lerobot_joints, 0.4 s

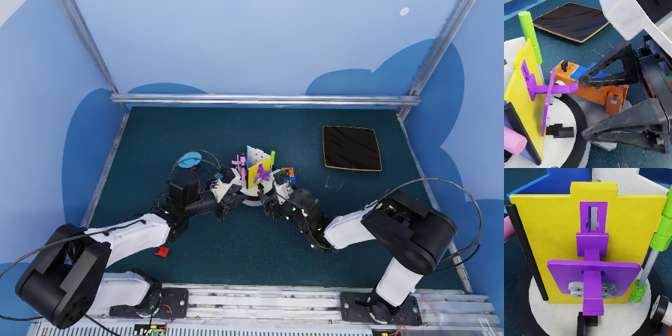R joints 49 100 28 52 12 5, 316 -18 93, 78 53 -34, 56 -83 -1, 69. L joints -27 75 24 27 30 13, 275 69 144, 47 -81 -35, -86 -50 0, 30. Camera -123 27 847, 57 2 -82, 2 -100 0
{"right_j1.pos": 48.7, "right_j2.pos": 100.5, "right_j3.pos": 28.3, "right_j4.pos": 52.1, "right_j5.pos": 11.7, "right_j6.pos": 4.9, "right_grip.pos": 73, "left_j1.pos": -27.5, "left_j2.pos": 74.9, "left_j3.pos": 23.7, "left_j4.pos": 27.4, "left_j5.pos": 30.2, "left_j6.pos": 12.5, "left_grip.pos": 32}

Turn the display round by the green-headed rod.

{"right_j1.pos": 49.9, "right_j2.pos": 94.5, "right_j3.pos": 24.8, "right_j4.pos": 50.4, "right_j5.pos": 13.5, "right_j6.pos": 5.9, "right_grip.pos": 74, "left_j1.pos": -27.5, "left_j2.pos": 74.9, "left_j3.pos": 23.7, "left_j4.pos": 27.4, "left_j5.pos": 30.2, "left_j6.pos": 12.5, "left_grip.pos": 33}
